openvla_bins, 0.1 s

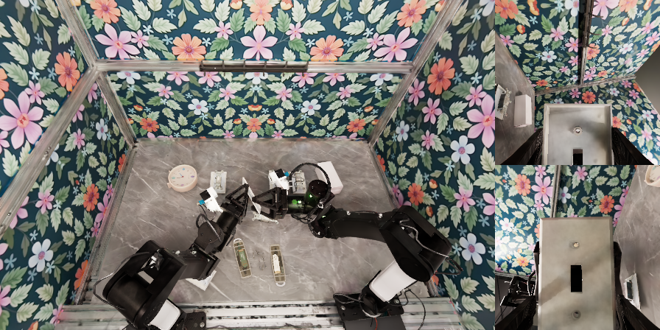R 26 119 784, -100 -2 0, -1 44 90, 78. L -7 83 801, 48 -79 38, 0 -43 -90, 66. Camera 923, 2 -61 -79

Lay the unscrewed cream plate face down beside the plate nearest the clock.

130 128 128 128 128 128 242 127 129 127 128 128 128 70
